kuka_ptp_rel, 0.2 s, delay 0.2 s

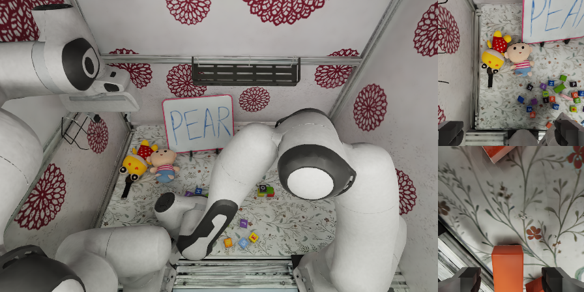R joints 46 31 29 -130 -16 142 78, 97 159 35, -16 -22 -96, 81 -59 0, 51. L joints 4 -40 5 -136 3 96 52, 331 374 466, 0 0 -100, 1 -100 0, 78. Camera -125 62 888, 64 -1 -77, 0 -100 0

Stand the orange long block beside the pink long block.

R: PTP_REL {A1 0.13, A2 0.12, A3 -0.16, A4 0.04, A5 0.04, A6 0.07, A7 -0.04}
R: GRIP(53.0)
L: GRIP(78.0)
